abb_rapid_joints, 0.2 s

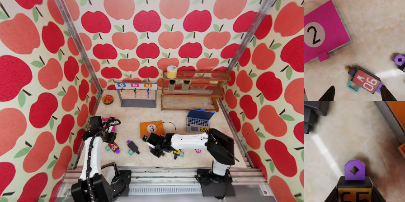R joints 68 106 64 -30 3 7, 157 55 30, 18 27 -95, 87 -49 2, 44. L joints 19 57 43 -53 7 34, 215 352 117, 39 -1 -92, -27 -96 -10, 65. Camera -131 77 889, 64 0 -77, -1 -100 0
T_ROB_R: MoveAbsJ [67.8,105.5,63.6,-29.8,3.4,6.8], vmax, fine, tool0;
T_ROB_R: g_MoveTo 44.1;
T_ROB_L: MoveAbsJ [18.6,57.4,42.5,-53.1,7.2,33.6], vmax, fine, tool0;
T_ROB_L: g_MoveTo 64.9;

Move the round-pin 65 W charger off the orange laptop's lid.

T_ROB_R: MoveAbsJ [67.9,105.7,64.0,-29.8,3.3,6.7], vmax, fine, tool0;
T_ROB_R: g_MoveTo 0.0;
T_ROB_L: MoveAbsJ [20.1,59.3,45.9,-54.0,11.0,39.9], vmax, fine, tool0;
T_ROB_L: g_MoveTo 65.5;
